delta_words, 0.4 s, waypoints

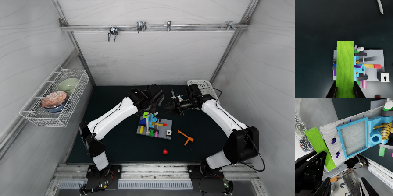R 113 609 418, -90 43 1, 41 87 -29, 41. L -5 592 429, 5 85 53, 98 6 -19, 22. Camera 862, -1 76 65, 100 1 0

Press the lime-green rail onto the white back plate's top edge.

R right 0 open 1 L right 5 up 1 near 1 tipaway 1 tipright 1 close 22
